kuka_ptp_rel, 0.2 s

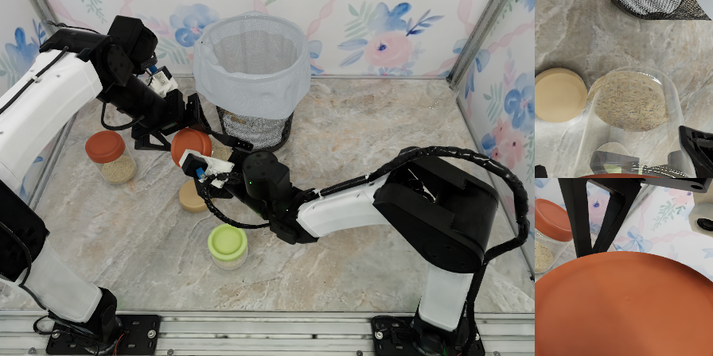R joints 58 108 52 51 12 -40, 309 123 173, 69 71 -9, 58 -49 65, 84. L joints -14 93 91 -71 22 -25, 321 157 207, 16 -44 -89, 7 -89 45, 93. Camera -121 -1 714, 56 0 -83, 1 -100 0

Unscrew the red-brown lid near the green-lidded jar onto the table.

R: PTP_REL {A1 0.00, A2 -0.02, A3 0.01, A4 -0.11, A5 -0.12, A6 -0.02}
R: GRIP(67.8)
L: PTP_REL {A1 -1.18, A2 -3.22, A3 -4.06, A4 0.84, A5 -0.23, A6 -0.68}
L: GRIP(93.6)
